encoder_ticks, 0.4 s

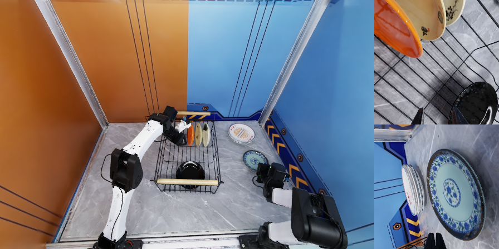R joints -17 82 17 34 -5 86, 339 -396 76, 85 -18 -49, -48 10 -87, 0. L joints -24 131 127 -65 25 17, 447 25 161, 12 -52 -84, -74 -61 28, 29. Camera -99 34 852, 70 -4 -71, -4 -100 1
1849,2980,2246,2440,1994,3031,0,1772,3542,3497,1313,2336,2239,29

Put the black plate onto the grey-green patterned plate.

1849,2980,2246,2440,1994,3031,0,1776,3609,3495,1121,2392,2428,30
